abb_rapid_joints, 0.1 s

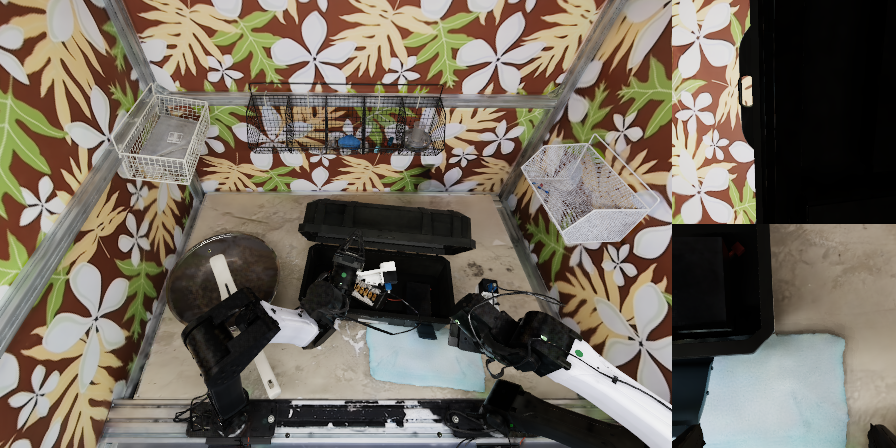R joints 47 46 50 -76 26 55, 151 -243 172, 48 -10 -87, -19 -98 1, 84. L joints -52 100 38 85 -31 106, 339 14 281, 89 -32 32, 33 -4 -94, 12. Camera -116 69 887, 63 0 -78, 0 -100 0
T_ROB_R: MoveAbsJ [47.2,46.4,49.7,-76.5,25.8,54.9], vmax, fine, tool0;
T_ROB_R: g_MoveTo 83.6;
T_ROB_L: MoveAbsJ [-51.6,99.8,38.3,84.8,-30.6,106.2], vmax, fine, tool0;
T_ROB_L: g_MoveTo 12.4;

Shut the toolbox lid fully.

T_ROB_R: MoveAbsJ [47.0,46.3,49.8,-76.7,25.6,54.7], vmax, fine, tool0;
T_ROB_R: g_MoveTo 84.0;
T_ROB_L: MoveAbsJ [-53.0,98.3,35.6,79.2,-32.6,99.9], vmax, fine, tool0;
T_ROB_L: g_MoveTo 9.4;
